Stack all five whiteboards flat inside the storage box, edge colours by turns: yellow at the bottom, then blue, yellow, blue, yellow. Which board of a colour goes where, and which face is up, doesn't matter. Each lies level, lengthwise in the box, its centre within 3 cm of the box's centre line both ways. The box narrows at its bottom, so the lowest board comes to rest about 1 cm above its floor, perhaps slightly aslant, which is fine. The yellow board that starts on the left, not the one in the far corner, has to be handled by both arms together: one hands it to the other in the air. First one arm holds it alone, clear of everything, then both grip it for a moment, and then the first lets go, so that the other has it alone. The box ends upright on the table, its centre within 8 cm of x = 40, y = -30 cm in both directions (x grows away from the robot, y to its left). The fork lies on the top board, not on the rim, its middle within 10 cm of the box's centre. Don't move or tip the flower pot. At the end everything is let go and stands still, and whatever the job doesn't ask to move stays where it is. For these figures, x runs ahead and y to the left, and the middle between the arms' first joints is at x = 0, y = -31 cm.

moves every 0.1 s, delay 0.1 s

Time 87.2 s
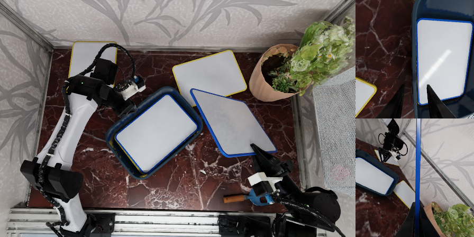C578 R549639259445509583558433546006 L455687301534594501560479423038

hold
hold
L500502500
hold
hold
L500502500
L500502500
L500502499
hold
L500502500
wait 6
L494500502502502501500
L487499504503504502500
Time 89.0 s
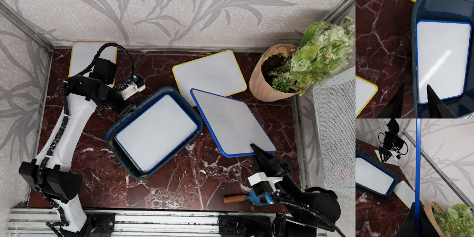C578 R549639259445509583558433546006 L455686301535594502560480422038

L471497508507509506500
L455496512511513509500
L438498517515518513500
L429499519518523516500
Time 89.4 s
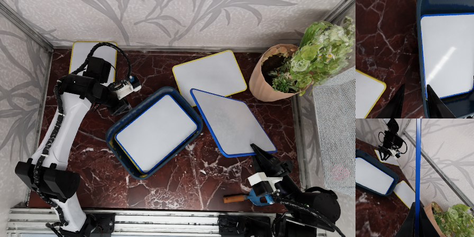C578 R549639259445509583558433546006 L445686304531595505552488415038

L425504520518526519500
L426509522519528520500
L429517522517529521500
L430522522515529522500
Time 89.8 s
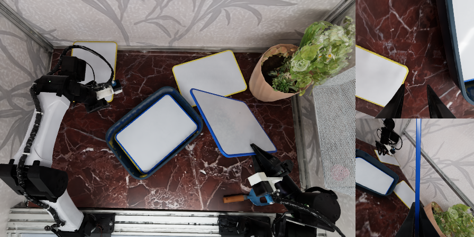C578 R549639259445509583558433546006 L426690308520597512534504406038

L437523523513526521500
L444525522511523520500
L458524518508518516500
L469525513505514513500
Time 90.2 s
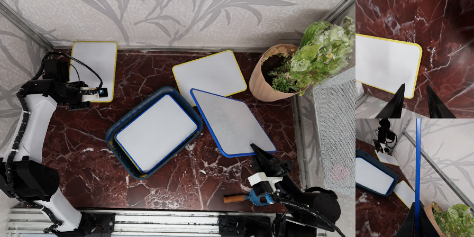C578 R549639259445509583558433546006 L406696313506597522507521403038

L480521509502508509500
L488519505500504506500
L491516502499502504500
L493515500498500503500
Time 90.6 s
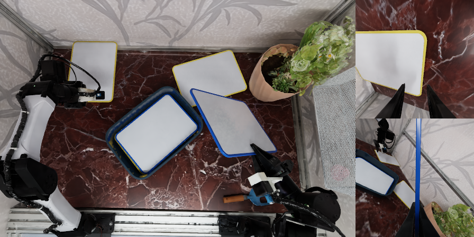C578 R549639259445509583558433546006 L403697315502597525498525403038

L493515499497499502500
L493515499497499502500
L494513499498499501500
L495508499
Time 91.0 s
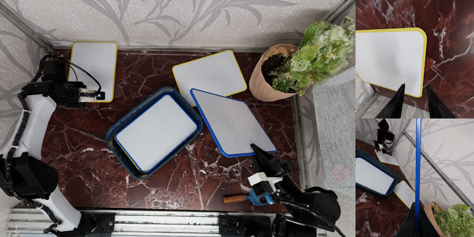C578 R549639259445509583558433546006 L402700315501597524497524403038

L498503500
L500500501
hold
hold
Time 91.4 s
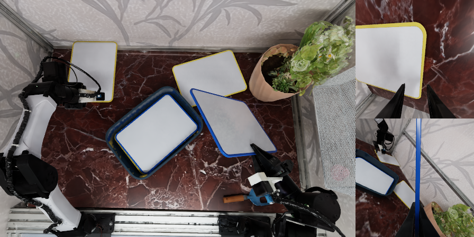C578 R549639259445509583558433546006 L401701315500597524498524403038

hold
L501506500498500500500
L501513501496500500500
L501523500495500500500
L502527500494500500500
L502522499496500500500
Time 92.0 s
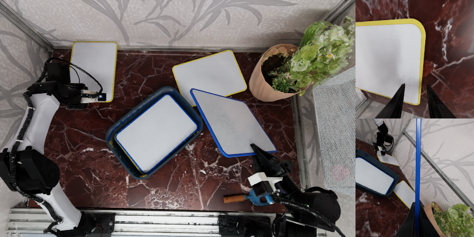C578 R549639259445509583558433546006 L401708315501598518498518402038

L502519499
L502519499499500500500
L502522499
L502520503
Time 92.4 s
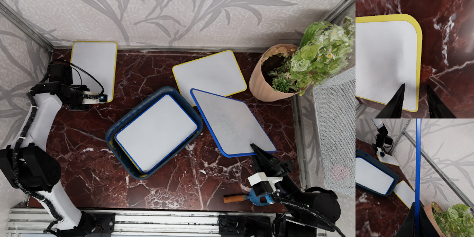C578 R549639259445509583558433546006 L401709314501598518498518402038

L501517507500500500500
L501514511502501500500
L501513515
L501511516503501500500
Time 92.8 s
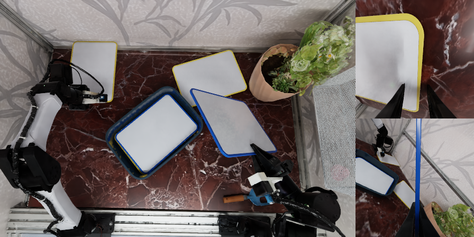C578 R549639259445509583558433546006 L401709316501598519498519402038

L502510516504501500500
L502513511
L502510512
L502509514503501500500
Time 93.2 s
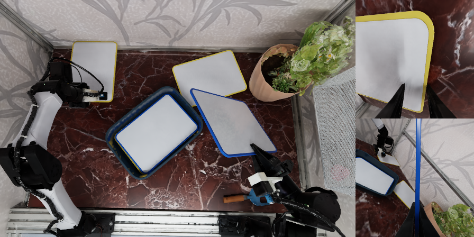C578 R549639259445509583558433546006 L401709318500598520498520402038

L502507516504501500500
L502507515504501500500
L502507515505501500500
L502507515505501500500
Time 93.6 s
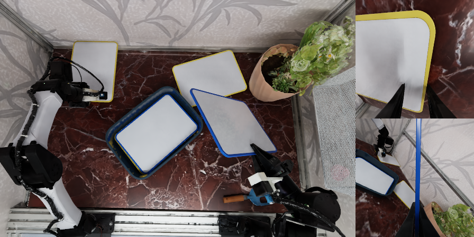C578 R549639259445509583558433546006 L401709318500598520498520402038

L502506515505501500500
L500500500500500500500
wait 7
L501503502
L501505503
L501507507502501500500
L501510511503501500500
L501507520507501500500
L502503529511501500500
L501493536516501500500
L500482544521501500500
L500467546526501500494
L500453549530501500494
L500440550534502500493
L501426552538502500500
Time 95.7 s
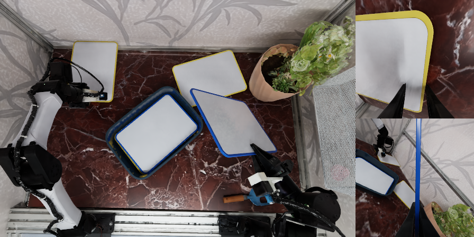C578 R549639259445509583558433546006 L401709317500598521498521402034

L501419551541503499500
L501412551544503497500
L502414549545504496500
L502420547545505495500
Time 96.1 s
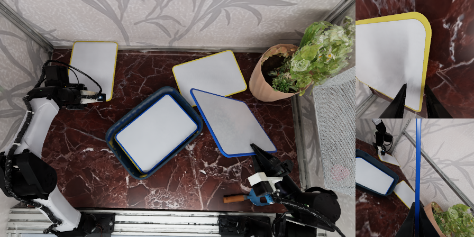C578 R549639259445509583558433546006 L401702317502594534498534406032

L503427546544505495500
L504431545542506494500
L504432544541506494500
L505431544541506494500
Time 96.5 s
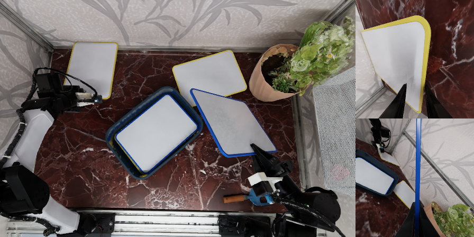C578 R549639259445509583558433546006 L401699317506589546498546411031

L505431543542506495500
L505432542543506495500
L506434540545506496495
L506435539546506496495
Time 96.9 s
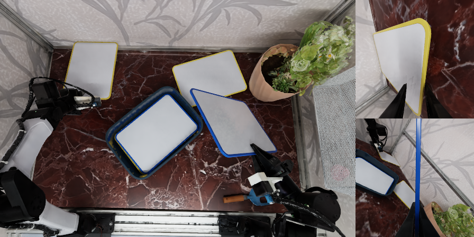C578 R549639259445509583558433546006 L400700317512581557500557418031

L506434538547506497494
L505432538548506498500
L504429536547505498490
L504427534545505499492
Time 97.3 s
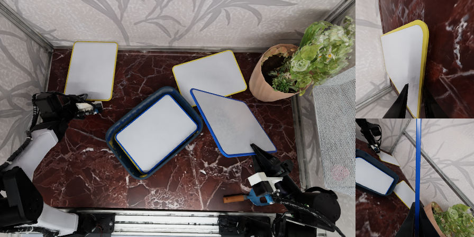C578 R549639259445509583558433546006 L401704316516570570501570429023

L503428531541504499486
L502436524534504499490
L501444518528503499484
L501448516524501499486
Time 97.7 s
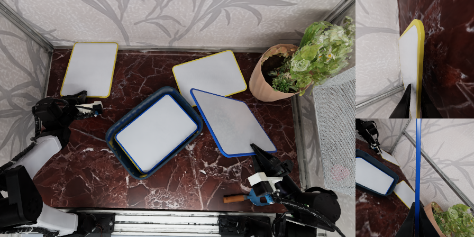C578 R549639259445509583558433546006 L402698319520552583499585447014

L501443512522500499487
L500442506520499499489
L505440491517502498492
L513443476514505498494
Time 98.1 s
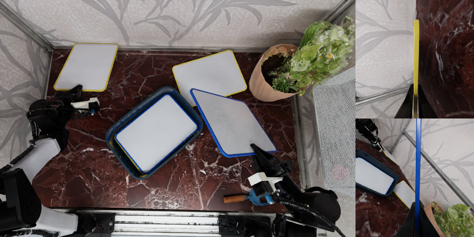C578 R549639259445509583558433546006 L402687321520537591499593463006

L526438463514513499495
L536433456514519499495
L546436449514524499495
L551443444514528499494
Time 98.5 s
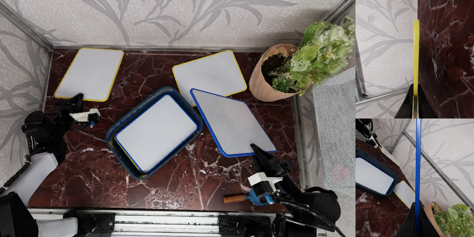C578 R549639259445509583558433546006 L408680309529535589498593464006

L555455439513530499495
L557464436512531499494
L558469434511531499494
L559470433512532499495
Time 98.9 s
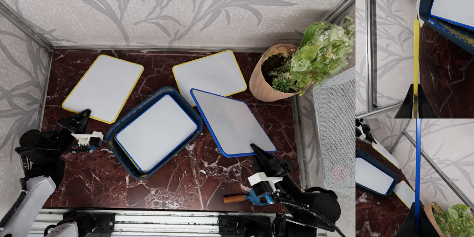C578 R549639259445509583558433546006 L421673290550530581493595469006

L558474433512532498495
L556480432512532497494
L551489437510529497495
L546495442510527497494
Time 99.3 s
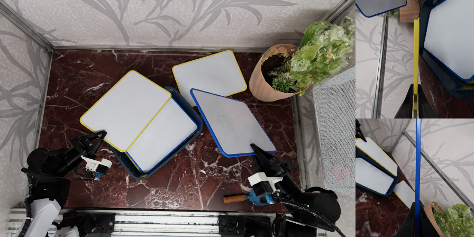C578 R549639259445509583558433546006 L438671269571526566488596475006

L534495456510521497495
L525494468509517497494
L516491480508511497494
L511489487507508497494
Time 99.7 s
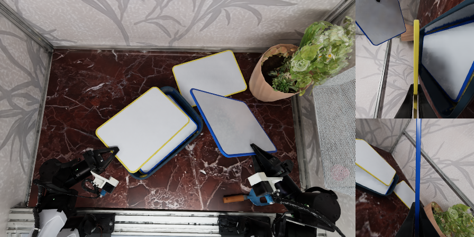C578 R549639259445509583558433546006 L447674257582523553485597481006

L508487491506506498495
L506486493505505498494
L505485494505505498495
L505485495505505498494
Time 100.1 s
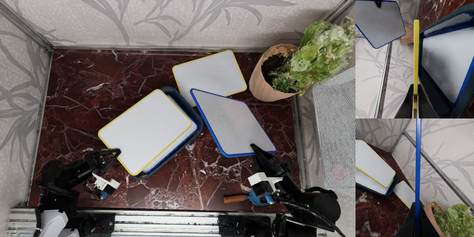C578 R549639259445509583558433546006 L448675255583522551485597482006

L505486496505504498494
L503489498504503498494
L502491500504502499494
L500493502503501499494
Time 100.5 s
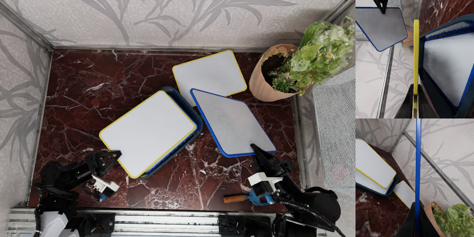C578 R549639259445509583558433546006 L449673253585520549486598484006

L499495502
L499496503
L499497503
L499498502
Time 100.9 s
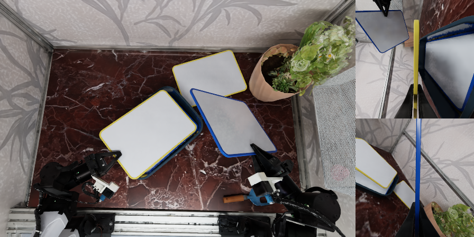C578 R549639259445509583558433546006 L449672253586518548487598487006

L499499502
hold
hold
hold
hold
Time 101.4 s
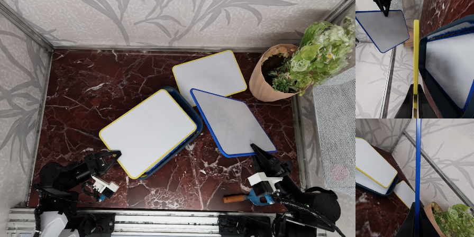C578 R549639259445509583558433546006 L449671254586518548487598487006

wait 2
L502510501499499501494
L503518501499500502495
L506531503498499503494
L507542502498499504494
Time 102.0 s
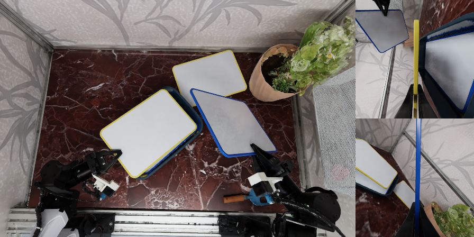C578 R549639259445509583558433546006 L450673254586518547487598486006

L507542502499498504494
L504533503502498504495
L503518504506498503495
L502510502507498502494
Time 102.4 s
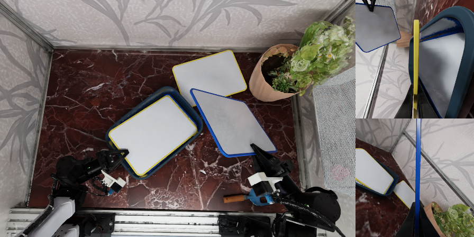C578 R549639259445509583558433546006 L452686256586524545484597480006

L501507500504497503508
L499505498500496505500
L499504498495494508514
L499505498491493512506
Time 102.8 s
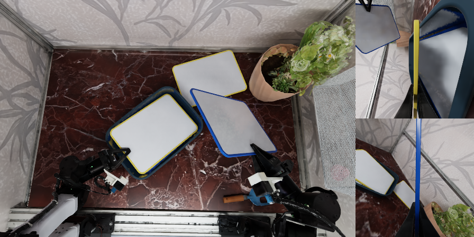C578 R549639259445509583558433546006 L453686256585523547483597483008

L498510499485490516510
L496520498478488520505
L492532494470487525511
L488540492466487529506
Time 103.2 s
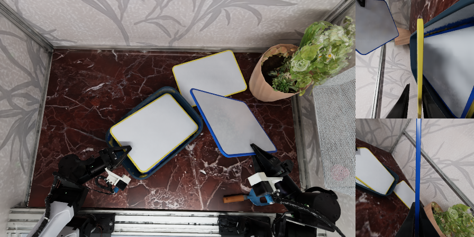C578 R549639259445509583558433546006 L456680259579536550472593477023

L484547489463489532506
L482551484461492535500
L480552481460494536500
L479547477461496536500
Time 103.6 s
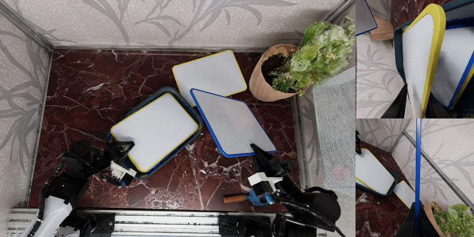C578 R549639259445509583558433546006 L457686261562567540453573450028

L475533473467497531500
L472521470473498526500
L467512462475493521500
L464504457476489518500
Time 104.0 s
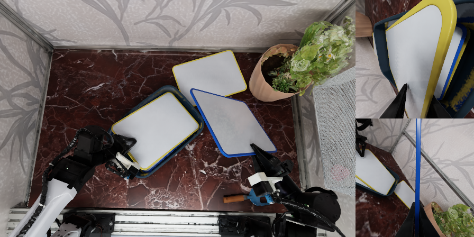C578 R549639259445509583558433546006 L457685263551581530442558442030

L464500457477485515500
L467495459480483512500
L473503465482486510500
L478510471484490510500
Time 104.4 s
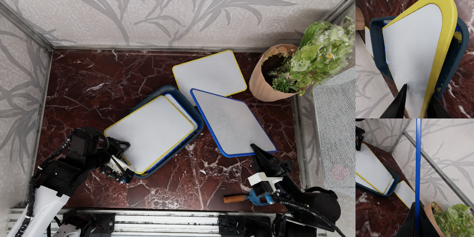C578 R549639259445509583558433546006 L452679259543586527445549433030

L481515477487493509500
L483516479488494508500
L484516480489495508500
L484516480489495508500
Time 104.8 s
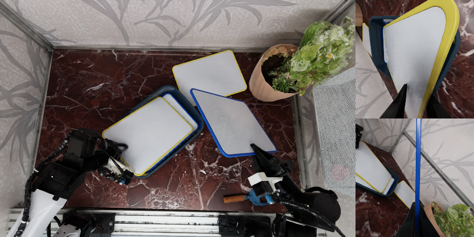C578 R549639259445509583558433546006 L451678257541587526447546429030

L485515481490496508500
L489513483491498506500
L493510486493500503500
L498504493
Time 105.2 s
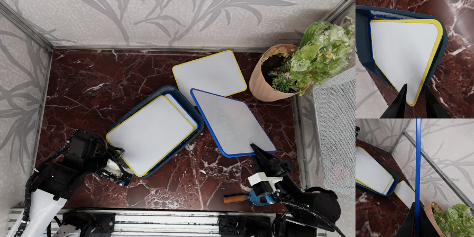C578 R549639259445509583558433546006 L447681253534592520448536423029

L501502498
hold
L503499501
L503499501
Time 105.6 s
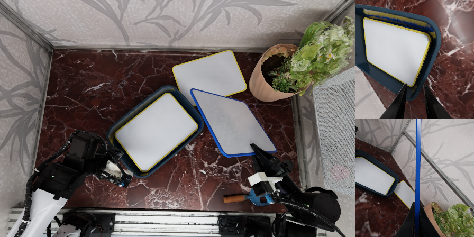C578 R549639259445509583558433546006 L447682252533593518448534422029

L503499501
L503498502
L503498502
L502498502
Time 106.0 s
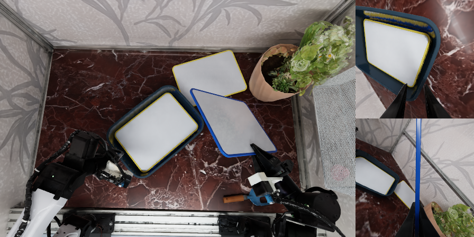C578 R549639259445509583558433546006 L447682252534592518447534423029

L501499501
hold
hold
hold
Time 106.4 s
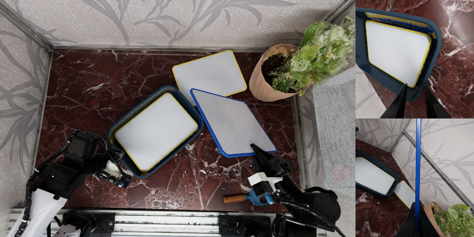C578 R549639259445509583558433546006 L447682252535592518447535423029

hold
R491501500502498497496 L498495501500496501500
R483502500503496495496 L496491502501493501500
R466508500506492489496 L490480503501485500500
R453513501508488485496 L485469505502477500500
R442522502512486480496 L479457508502468500500
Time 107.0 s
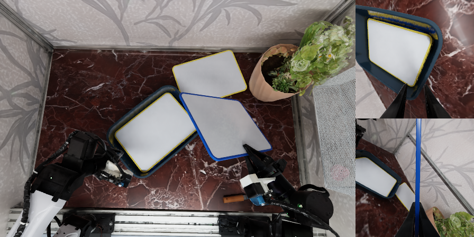C578 R539639258437509577548426548006 L446679252534592521454536419029

R438531505514486477496 L475451509502462500500
R439540506516486476496 L471451508501459499500
R441542508519487477496 L469453505501457498500
R445542508523487479496 L470458504501459498500
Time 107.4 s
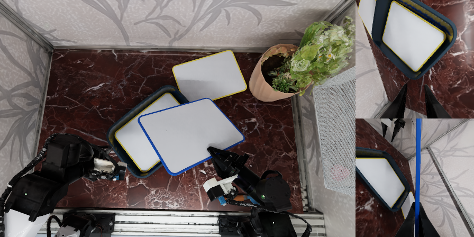C578 R519650258425517563522416549006 L441665256529589535480541411029

R445540507525487481496 L472462503501462497500
R450534506526487484496 L476472502501469498500
R454529506526487487496 L480479502501475499500
R466519506523490491496 L486487501500483500500
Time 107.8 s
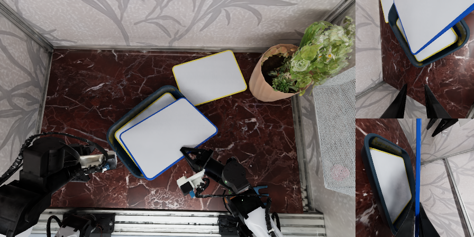C578 R500668258418527551494408539006 L435654258520588543511542410029

R475511505520493495496 L490490501501488501500
R486498504516496499496 L492493502501492501500
R492491503512498501496 L493494502502494502500
R496490502508500502496 L494493503502496502500
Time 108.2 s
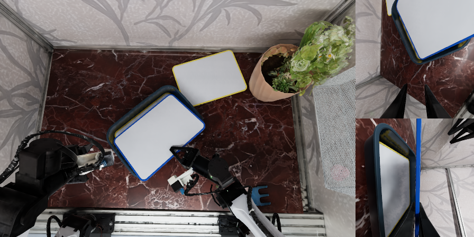C578 R492675259416527548484405525006 L434653257517588544519541411029

R497493500505500501496 L494493503502496502500
R498496499503500501496 L496494503502497501500
R498498499 L497497502
R499498499 L498499501
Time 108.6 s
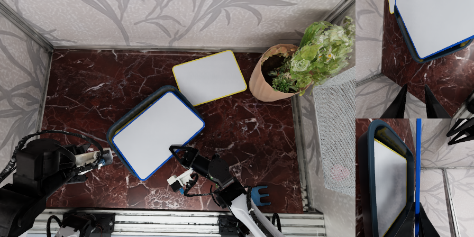C578 R492673260416524549485403521006 L432652258515588546521542412029

hold
hold
R500503499
R500503499
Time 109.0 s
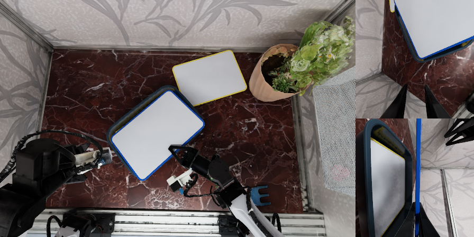C578 R491672260416522549486403519006 L432652258514588546522542412029

hold
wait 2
R498509503499501499496
R496517506498501498496
R493529510497502496496
